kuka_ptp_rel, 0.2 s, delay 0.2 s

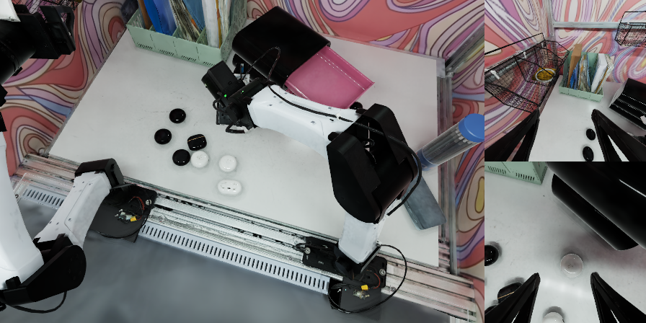R joints 58 111 82 -36 20 40, 291 49 83, 50 15 -85, 24 -97 -3, 69. L joints 26 35 68 -50 11 3, 198 362 387, 93 23 -27, 24 -97 0, 72. Camera -96 -66 696, 38 10 -92, 28 -96 0

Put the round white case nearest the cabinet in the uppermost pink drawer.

R: PTP_REL {A1 -0.03, A2 0.40, A3 -0.41, A4 0.63, A5 -0.06, A6 0.08}
R: GRIP(70.5)
L: GRIP(71.7)
